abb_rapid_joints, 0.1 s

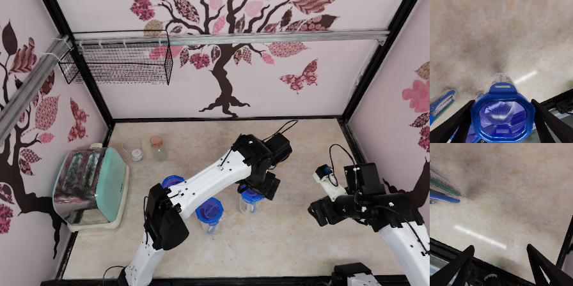R joints 6 49 52 -65 -8 -15, 199 -258 187, 45 19 -87, 39 -92 0, 83. L joints -56 123 127 -82 -7 -25, 267 -61 190, 22 -10 -97, -50 -86 -2, 88. Camera -125 51 882, 64 1 -77, -1 -100 -2
T_ROB_R: MoveAbsJ [6.2,49.3,52.4,-65.0,-8.2,-14.9], vmax, fine, tool0;
T_ROB_R: g_MoveTo 83.4;
T_ROB_L: MoveAbsJ [-55.9,123.1,127.3,-82.4,-6.7,-25.4], vmax, fine, tool0;
T_ROB_L: g_MoveTo 88.0;

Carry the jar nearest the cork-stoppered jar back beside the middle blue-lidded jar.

T_ROB_R: g_MoveTo 82.4;
T_ROB_L: MoveAbsJ [-50.3,122.5,125.7,-80.3,-3.8,-18.2], vmax, fine, tool0;
T_ROB_L: g_MoveTo 77.8;
